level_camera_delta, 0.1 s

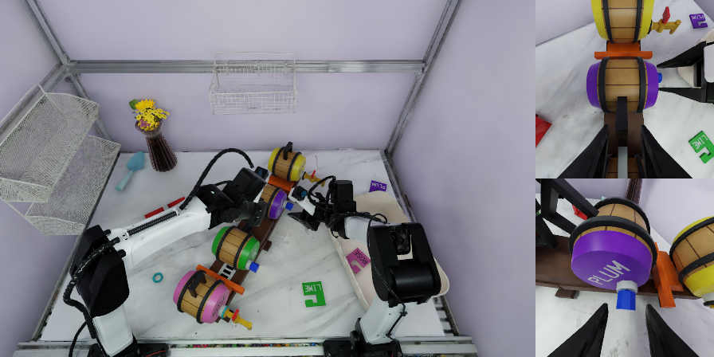R 86 785 525, -73 49 48, 44 -21 88, 45. L -36 714 479, 27 80 53, 89 1 -46, 41. Camera 884, 0 77 64, 100 0 0

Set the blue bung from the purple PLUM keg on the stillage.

R493500505500503499501 L502505506501500499499
